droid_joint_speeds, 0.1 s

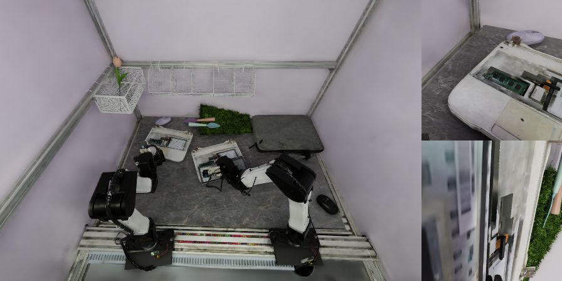R joints 50 111 49 25 27 -73, 364 -11 43, 80 23 -55, 52 18 83, 0. L joints -2 89 22 49 -14 -6, 391 357 108, 91 27 -32, 29 -96 2, 91. Camera -139 49 858, 63 -1 -78, -2 -100 0

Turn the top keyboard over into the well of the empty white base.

[0.04, -0.25, -0.07, -0.23, 0.04, -0.01, 1.00, 0.00, 0.00, 0.00, 0.00, 0.00, 0.00, 0.00]
